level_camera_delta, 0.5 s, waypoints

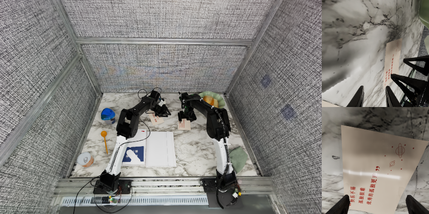R 200 838 566, 0 100 0, 100 0 9, 78. L 68 822 612, 75 66 -1, 66 -75 -8, 31. Camera 868, 1 77 64, 100 -2 0

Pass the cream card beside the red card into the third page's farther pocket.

R493489515500515498515 L501479511491501463499
